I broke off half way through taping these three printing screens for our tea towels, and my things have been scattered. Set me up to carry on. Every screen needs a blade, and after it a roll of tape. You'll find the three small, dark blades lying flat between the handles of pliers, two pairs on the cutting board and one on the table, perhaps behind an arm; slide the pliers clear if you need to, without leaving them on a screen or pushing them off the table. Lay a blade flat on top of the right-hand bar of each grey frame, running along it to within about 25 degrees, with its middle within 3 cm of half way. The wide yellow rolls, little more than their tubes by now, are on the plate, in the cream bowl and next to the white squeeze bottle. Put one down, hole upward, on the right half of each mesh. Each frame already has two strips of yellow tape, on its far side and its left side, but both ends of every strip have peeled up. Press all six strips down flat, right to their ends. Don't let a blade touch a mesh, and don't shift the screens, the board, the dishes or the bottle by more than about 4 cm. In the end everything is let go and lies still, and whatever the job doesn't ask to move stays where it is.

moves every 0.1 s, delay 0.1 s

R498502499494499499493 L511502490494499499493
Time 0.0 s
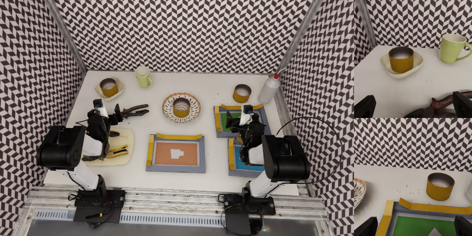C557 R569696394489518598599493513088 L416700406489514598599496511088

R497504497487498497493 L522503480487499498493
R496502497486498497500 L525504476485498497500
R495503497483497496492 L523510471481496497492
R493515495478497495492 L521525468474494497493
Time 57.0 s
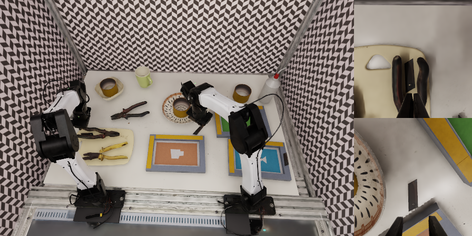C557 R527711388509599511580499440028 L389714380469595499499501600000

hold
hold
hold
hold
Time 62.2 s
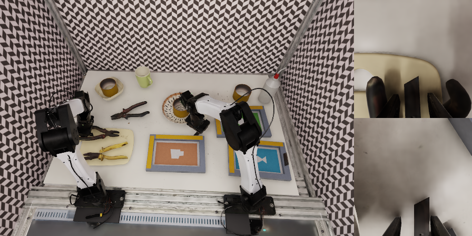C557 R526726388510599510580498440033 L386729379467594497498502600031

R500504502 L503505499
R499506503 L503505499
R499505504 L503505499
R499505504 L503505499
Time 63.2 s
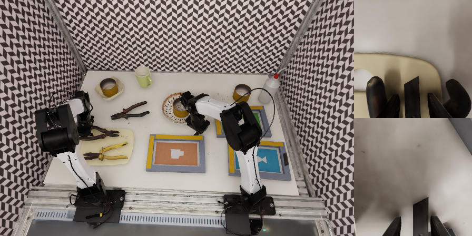C557 R526727388510599510580499440033 L386729379467594497498502600031

R500505502 L503505499
R500505502 L503505499
R500505502 L503505499
R500505502 L503505499
R500505502 L503505499
R500505502 L503505499
R500505502 L503505499
R500505502501500499495 L503505499500501499495
R500505502501500499495 L503506499500501499495
R500505502501500499494 L503505499500501499494
R501504502501500499494 L503505499500500498494
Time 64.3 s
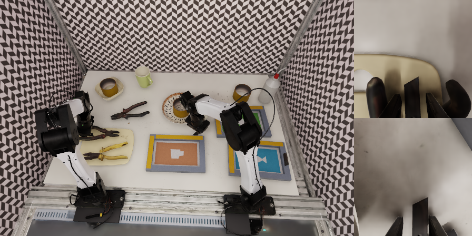C557 R526727388509599511580500440027 L386729379466594498499502600026

R501504501500500499494 L504505499500500498494
R502504500500500499494 L504505499500500498494
R503504500499500499494 L504505499500500498494
R503504500499500498494 L504505499500500497494
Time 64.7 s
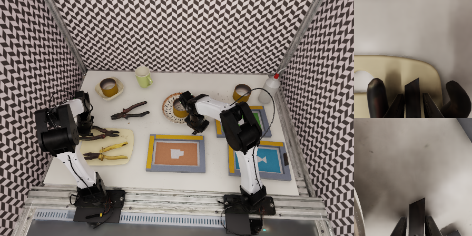C557 R525727389508599513580501440018 L386729379466594497499502600018

R504503499499501498494 L505504500500500497494
R504503499499501498495 L505504500500500497494
R504503499499500498495 L504496500500500497495
R504503499499500498507 L504489500500500497507
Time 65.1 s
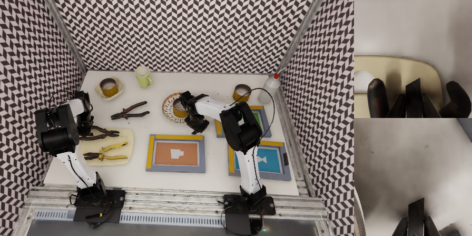C557 R525727389508599513580501440017 L386729379466594497499502600016

R503496499 L504479499
R503488499 L504470500
R503479499 L503461500
R503471499 L500454502
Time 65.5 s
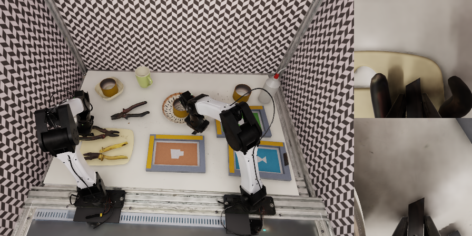C557 R525727389509599512580500440017 L387727378469595495499505600016

R501463501 L500449502
R501458501 L501449500
R501454501 L511454499501506501500
R501451500 L521458499501513501500
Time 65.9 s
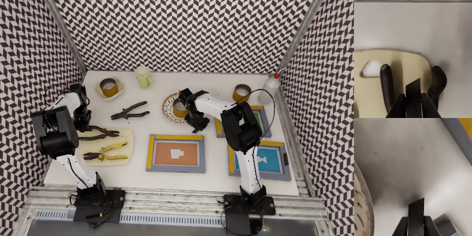C557 R525722389511599510580497440017 L387719380469595497499503600016

R507450498 L534465501501517501500
R514451495503501502500 L542469504501520501500
R515456494503500502500 L535475503501516501500
R521461493503501502500 L535480502501514501500
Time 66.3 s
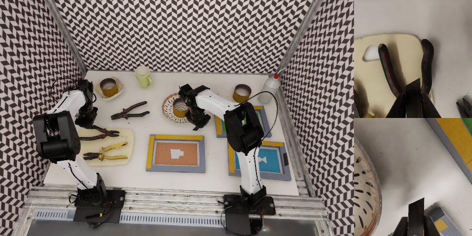C557 R526715388511599510579497439017 L397712381469595502515503599016

R526468491 L536484502501513501500
R530472488 L540485502502514501500
R535475487 L544486502502514501500
R538478487503499502500 L543487501502513501500
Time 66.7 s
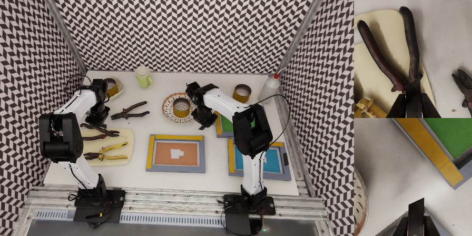C557 R535711385512599508578496437017 L411712382470595506534504594016

R539481487503499502500 L541486502503512501500
R538482492504498503500 L541487503503511501500
R537483495505497504500 L541488504502511501500
R536484496506497504500 L540489505502511501500
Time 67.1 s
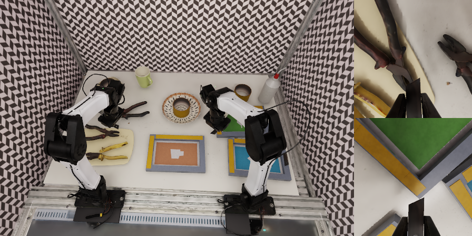C557 R548711380513599506576494436017 L424712382472595511547504588016

R536483497506497504500 L541489507502511501500
R535483499506497504500 L542489508503511501500
R535484501506496504500 L542489509503511501500
R536484502505496504500 L542489509503511501500
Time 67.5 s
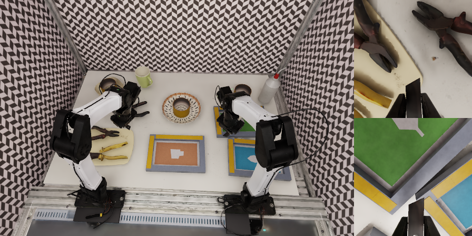C557 R562711377513599506575494434017 L438713383474595515560504580016

R537484503505496504500 L542489509503511501500
R536484504506496504500 L541488509503511501500
R536484503506495503500 L542488507503512501500
R536484503506495503500 L542488506502512501500
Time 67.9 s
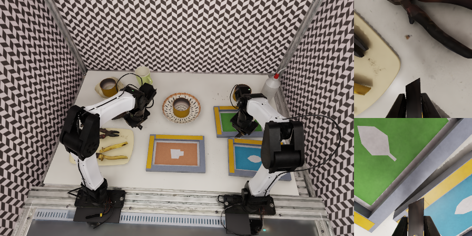C557 R576711375512599505573495432017 L452714385477595519571503571016

R535484504506495503500 L542488505502512501500
R535484504506492503500 L543488504502513501500
R534485504506490502500 L543488502502514501500
R533485504506488502500 L542489501502514501500
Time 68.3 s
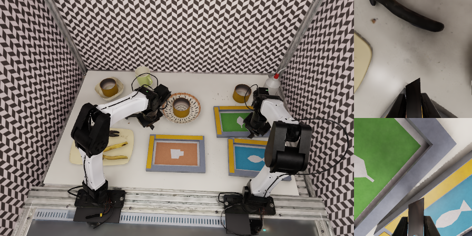C557 R591711374511599505574496433017 L468714386480595523581502559016

R532485505506484502500 L543489500501514501500
R531486506506480502500 L543489500501515501500
R529486508506477502500 L543488499501515501500
R529486513506476501500 L544488498501515501500
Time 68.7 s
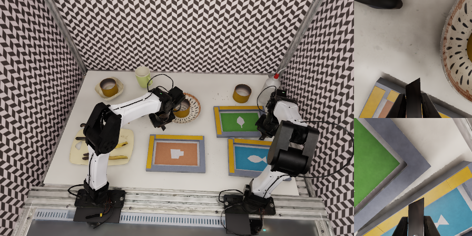C557 R602711372508599507581497441017 L482715385484595526589502546016

R529486518506475501500 L544488497501515501500
R530486521507475501500 L544489497501515501500
R521486529507475501500 L543489496501515501500
R511486537507475501500 L544489496500516501500
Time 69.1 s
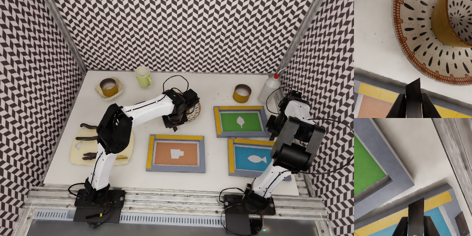C557 R611711373506600507589498455017 L495715385488595529594502534016

R503486543507476501500 L543489496500515501500
R496486544506476501500 L543489496500516501500
R489486543505476502500 L542490494500516502500
R485485542505477502500 L542490494500516502500
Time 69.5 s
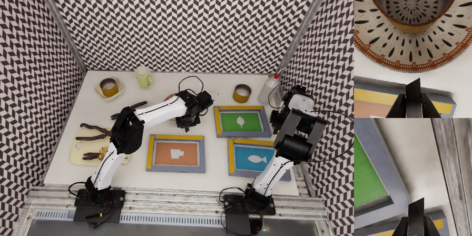C557 R615712385504599510597498476017 L512715385494595531598501518016

R484486541504477503500 L540491486500515502500
R484486540504478503500 L537491479500515502500
R484487538503479503500 L532491474499514503500
R486486525503484503500 L521491466499510502500
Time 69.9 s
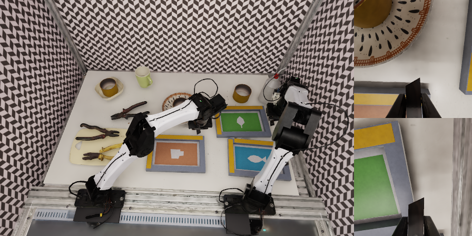C557 R613713398502599512600499495017 L525716380498595532600501503016

R488485513503489503500 L510491459500505502500
R491485505503494503500 L500492456500502502500
R493484505503496503500 L503479471502500497500
R493484506504496503500 L508466480505498492500
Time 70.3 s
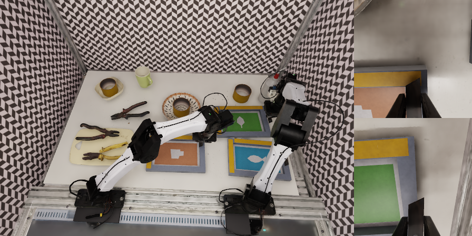C557 R612713400501599511600499501017 L525723368491596527599510496016

R493484506504496502500 L507463486506497491500
R494486506504497502500 L503467485505497493500
R495489504503498501500 L503471486505498494500
R497490503503499501500 L504473487505498494500
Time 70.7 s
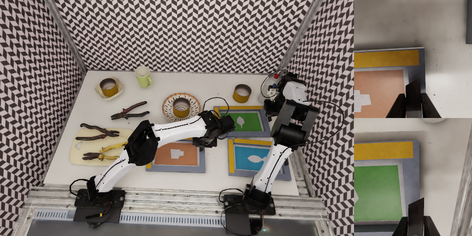C557 R611711401498599512600502504017 L526721361493596528600508496016

R498492502 L504473489505498494500
R500492501 L504472492505498494500
R501493501 L504471494505498494500
R501494501 L503471494505498494500
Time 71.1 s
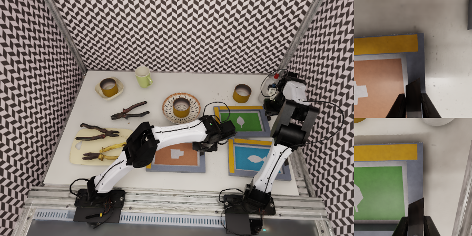C557 R610711401497599513600503504017 L525721358494596528600508496016

R501496501 L502471493505498495500
L503471496505499495500
L503471499505499495500
L502472501505499495500
